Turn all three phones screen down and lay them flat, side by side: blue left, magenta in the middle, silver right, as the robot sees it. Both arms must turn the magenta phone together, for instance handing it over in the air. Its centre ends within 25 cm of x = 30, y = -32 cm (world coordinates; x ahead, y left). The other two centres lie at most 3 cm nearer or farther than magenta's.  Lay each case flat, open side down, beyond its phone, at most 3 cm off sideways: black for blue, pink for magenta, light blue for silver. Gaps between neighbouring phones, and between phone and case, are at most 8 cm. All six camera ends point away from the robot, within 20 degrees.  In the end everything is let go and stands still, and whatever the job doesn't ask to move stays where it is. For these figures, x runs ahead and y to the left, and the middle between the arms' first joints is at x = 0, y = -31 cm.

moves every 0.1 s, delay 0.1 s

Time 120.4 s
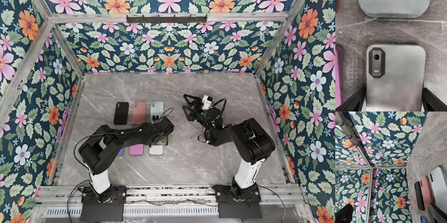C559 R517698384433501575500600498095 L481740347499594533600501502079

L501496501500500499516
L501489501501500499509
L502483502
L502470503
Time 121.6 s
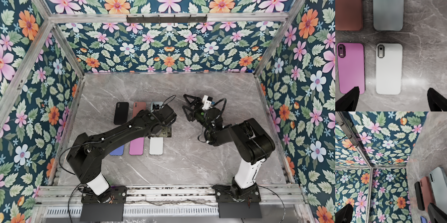C559 R517698384433501575500600498095 L483711344500595532600500502094

L494493497
L497492500
L499492501503499499500
L500491502503500498500
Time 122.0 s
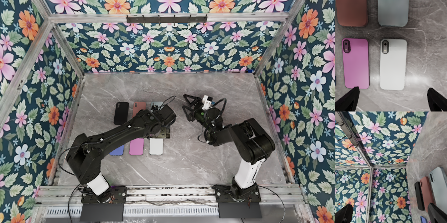C559 R517698384433502575500600498095 L482711343498595530600502502094

L500492502503500498500
L499494502
L499498502
hold
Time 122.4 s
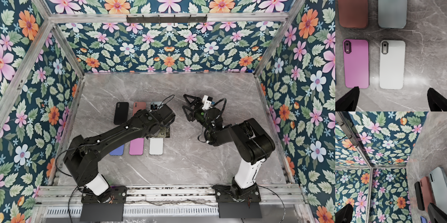C559 R517698384433502575500600498095 L481709343499595532600500503094

L499502501
L500502501
L500502501
L500502500
L500502500
L500502500
L500502500
L500502500
hold
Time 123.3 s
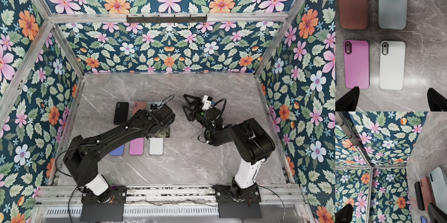C559 R517698384433502575500600498095 L481709343499594533600500503094

hold
hold
hold
hold
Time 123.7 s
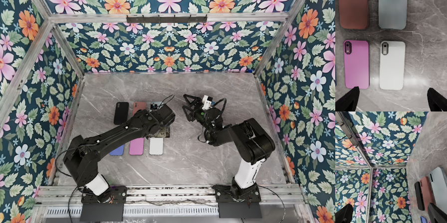C559 R517698384433502575500600498095 L481709344499594533600500503094

hold
hold
hold
hold
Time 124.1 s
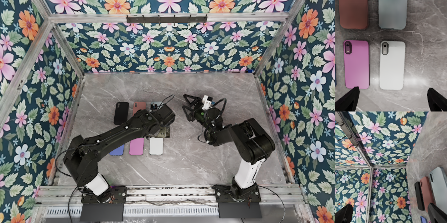C559 R517698384433502575500600498095 L481709344499594533600500503094

hold
hold
hold
hold
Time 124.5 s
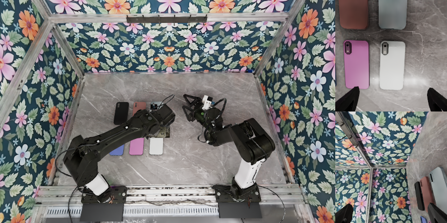C559 R517698384433502575500600498095 L481709344499594533600500502094

done
